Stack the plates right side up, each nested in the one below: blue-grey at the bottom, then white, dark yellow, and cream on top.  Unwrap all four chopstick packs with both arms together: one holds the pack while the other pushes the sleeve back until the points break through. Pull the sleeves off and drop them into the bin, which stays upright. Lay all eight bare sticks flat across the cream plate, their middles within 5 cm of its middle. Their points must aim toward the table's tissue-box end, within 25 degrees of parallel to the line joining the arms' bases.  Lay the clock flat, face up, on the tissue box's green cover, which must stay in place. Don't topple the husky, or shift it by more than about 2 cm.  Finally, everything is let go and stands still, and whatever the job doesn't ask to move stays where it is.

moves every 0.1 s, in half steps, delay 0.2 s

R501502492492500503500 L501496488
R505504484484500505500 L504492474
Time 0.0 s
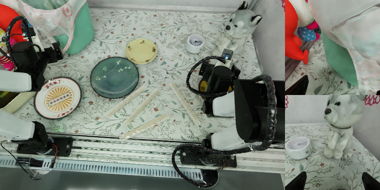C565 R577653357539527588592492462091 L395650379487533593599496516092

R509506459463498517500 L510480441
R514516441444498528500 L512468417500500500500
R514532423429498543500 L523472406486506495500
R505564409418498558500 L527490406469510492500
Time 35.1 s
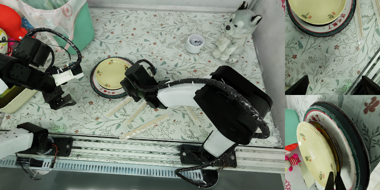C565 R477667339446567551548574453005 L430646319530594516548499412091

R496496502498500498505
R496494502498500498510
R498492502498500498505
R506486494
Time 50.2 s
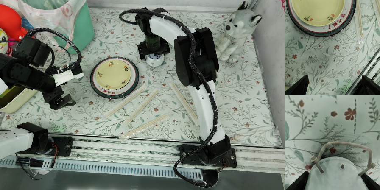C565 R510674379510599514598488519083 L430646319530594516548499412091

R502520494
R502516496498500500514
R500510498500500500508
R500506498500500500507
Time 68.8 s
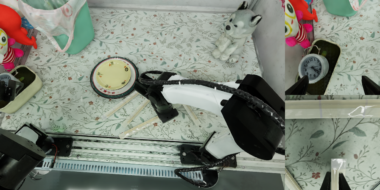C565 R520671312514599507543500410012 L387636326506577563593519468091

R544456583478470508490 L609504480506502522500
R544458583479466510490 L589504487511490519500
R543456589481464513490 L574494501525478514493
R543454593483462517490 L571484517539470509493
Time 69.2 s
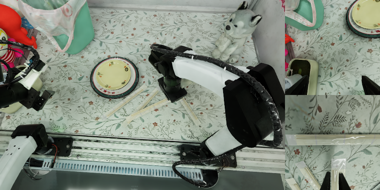C565 R528665328511599500547495412012 L416637320517578561575529441091

R543454591485462519490 L572478529548468499486
R540454585487464519490 L577474539553468490490
R536456576489466519490 L593468539559476478483
R533458570489468519490 L611462536560488468488
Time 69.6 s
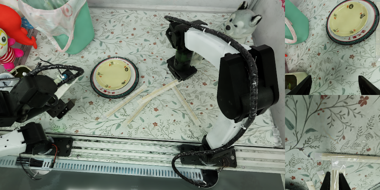C565 R536660345503600496558495418012 L434640318517572567568540439075

R530462558491472519490 L627462531557496458482
R528464552493474519490 L638460526555504450488
R518470531495478514490 L642456522548508442484
R511474519495482512490 L644454518544512439489
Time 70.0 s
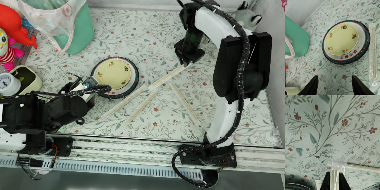C565 R541656358497600494566498425013 L453642320526555579571545446052

R504478504497488508490 L649448515537516431489
R502480500496492506490 L657444511533520423495
R502482498498494506490 L661444506526522418500
R502482500500496504490 L665442502520528410500
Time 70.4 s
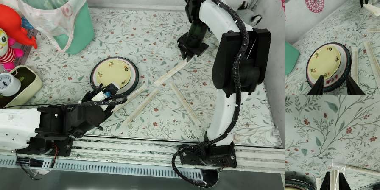C565 R542655361494599492571498429013 L474646321544537582573538444036

R502482502 L650440499512528413500
R504484502 L636434496508528415500
R504484502 L606418498504520423500
R502488502 L574416501503514436500
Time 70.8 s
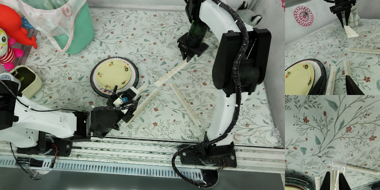C565 R542655361493599491572499430013 L495650320563521575572520434036

R500494500 L538430501503506456500
R498496500 L520450505502500470500
L508466505503498482500
L507476508501496486500
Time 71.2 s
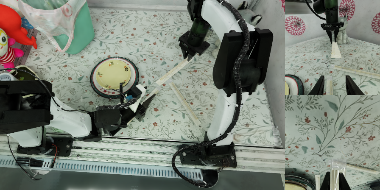C565 R543653361492599491572499431013 L504643320571506571570505429036

L505482508501496490500
L505484508501496492500
L503488508500494494500
L500490506500496494500
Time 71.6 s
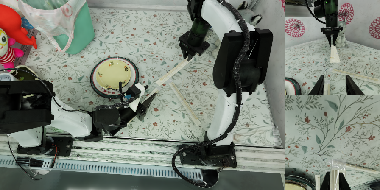C565 R543653361492599491572499431013 L505641320571503570570503429036

L498496504
L498500504
L498502504
L498502502
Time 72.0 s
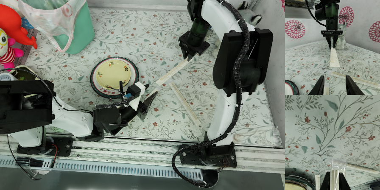C565 R543653361492599491572499431013 L505640320571501571571501429036

hold
hold
hold
L507504508
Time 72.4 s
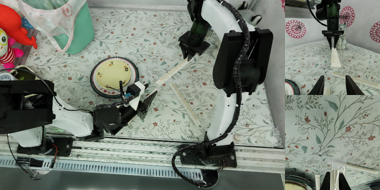C565 R543653361492599491572499431013 L505640321570501571571501430036

L515504517
L533506538
L548508551
L554510552
L553516546500506506500
L540516525499508508500
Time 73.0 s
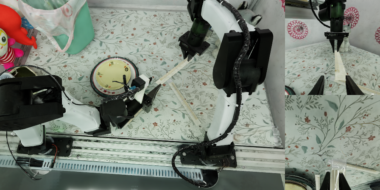C565 R543653361492599491572499431013 L510639330567499574574499433036

L529516510499508508500
L516514497499508508500
L512514493498508506500
L508514493498506506500
